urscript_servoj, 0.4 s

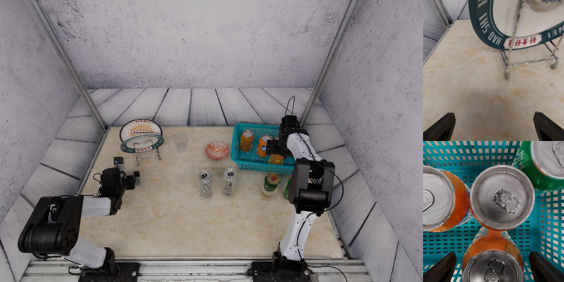R joints -8 114 92 -44 1 1, 473 -378 107, 41 -8 -91, -17 -99 1, 82. L joints 0 88 24 34 -7 0, 384 329 70, 86 12 -50, 11 -99 -6, 88. Camera -140 -64 884, 66 0 -75, 0 -100 -1
servoj([-0.1403, 1.9839, 1.6052, -0.7658, 0.0149, 0.0118]) # right
rq_move(18) # right
servoj([0.0086, 1.5390, 0.4249, 0.5897, -0.1177, -0.0074]) # left
rq_move(0) # left

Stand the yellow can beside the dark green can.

servoj([-0.1412, 1.9843, 1.5771, -0.7564, 0.0124, 0.0109]) # right
rq_move(15) # right
